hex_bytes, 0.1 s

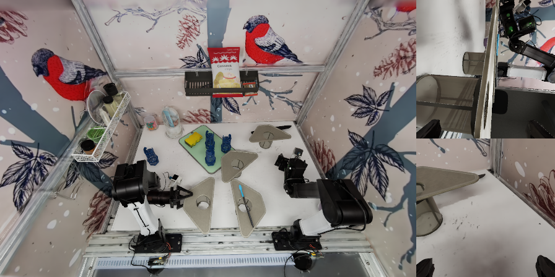R 433 780 509, 36 32 88, 92 3 -39, 89. L -102 782 298, 99 12 3, 12 -99 0, 78. Camera 880, -2 76 65, 100 2 0

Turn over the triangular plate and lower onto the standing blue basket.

7F07AD7DF84E79B7D20008078098038008008009A0
